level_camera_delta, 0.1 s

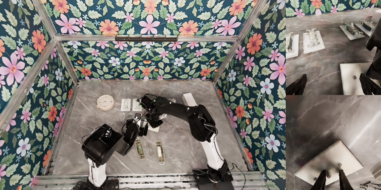R 78 882 436, -3 100 -2, 55 0 -84, 23. L -4 869 454, 32 41 86, 94 -2 -34, 91. Camera 923, 1 79 61, 100 -2 0

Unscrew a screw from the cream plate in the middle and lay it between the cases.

R507482506505505501499 L499498502501499499501
